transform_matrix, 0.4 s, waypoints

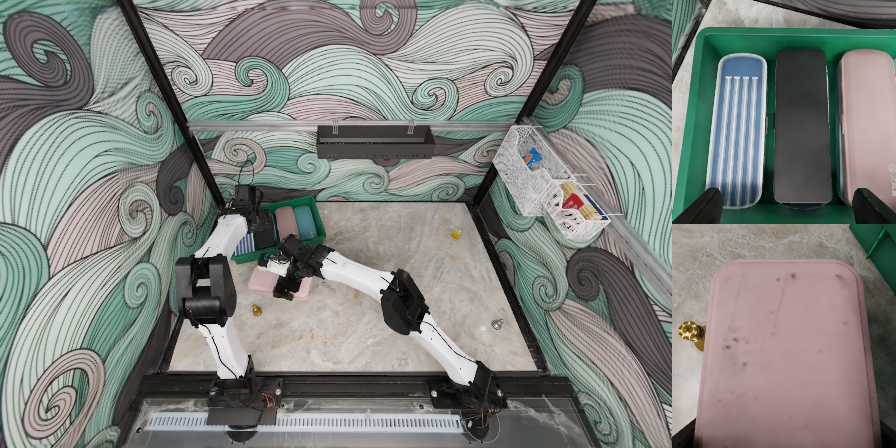R 306 239 84, 10 59 -80, 98 -18 -2, 89. L 494 351 161, 58 19 -79, 31 -95 0, 79. Camera -128 50 895, 65 1 -76, 1 -100 -1
right matrix: 0.155 0.983 0.096 0.306 0.787 -0.182 0.590 0.239 0.597 -0.016 -0.802 0.084; gripper: 0.089
left matrix: 0.753 0.307 0.582 0.494 0.243 -0.952 0.187 0.351 0.611 0.000 -0.791 0.161; gripper: 0.079

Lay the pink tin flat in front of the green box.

right matrix: 0.174 0.976 0.128 0.313 0.776 -0.217 0.592 0.251 0.606 -0.004 -0.795 0.045; gripper: 0.048
